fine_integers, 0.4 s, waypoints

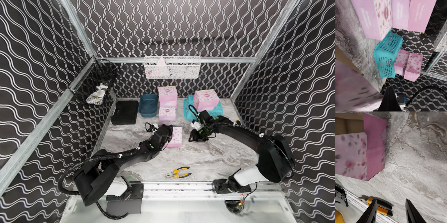R 251 -107 102, 0 44 -90, 8 -90 -44, 40. L 329 29 164, 82 -45 -35, 35 -7 93, 0. Camera -60 72 799, 63 -3 -78, -5 -100 0
25139,-10742,10155,-26853,-1084,-243,3969,32940,2880,16361,16455,10967,6411,0

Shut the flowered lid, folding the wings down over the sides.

25129,-10730,10160,-26844,-1100,-241,4009,34654,2723,13814,17113,11889,5507,0
